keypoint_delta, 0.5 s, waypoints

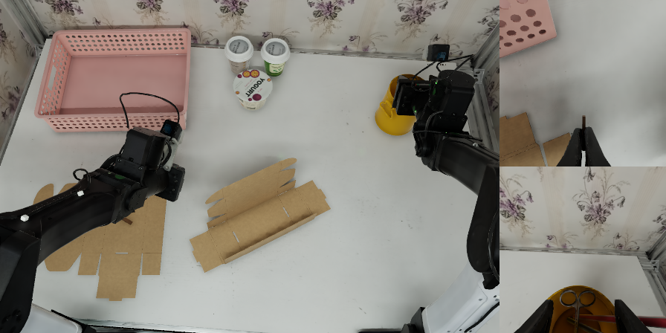R 358 705 552, 9 40 91, 100 -5 -8, 56. L -162 797 377, 21 82 53, 93 -1 -36, 1. Camera 842, 0 90 44, 100 0 0

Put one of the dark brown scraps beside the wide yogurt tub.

R497459469494502499503501499 L622500591491499506499499501
